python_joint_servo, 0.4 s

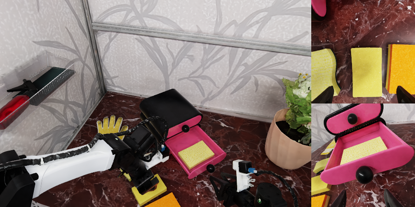R joints 28 96 14 66 -18 15, 298 -84 95, 66 71 -26, 63 -70 -33, 52. L joints -29 75 46 -41 6 14, 234 154 93, 25 -26 -93, -70 -71 0, 84. Camera -110 29 760, 72 20 -66, 27 -96 0
right.servo_j([0.497, 1.669, 0.248, 1.145, -0.321, 0.265])
right.gripper.move(0.052)
left.servo_j([-0.504, 1.302, 0.799, -0.711, 0.097, 0.249])
left.gripper.move(0.084)

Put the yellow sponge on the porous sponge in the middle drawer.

left.servo_j([-0.523, 1.339, 0.701, -0.576, 0.087, 0.223])
left.gripper.move(0.085)
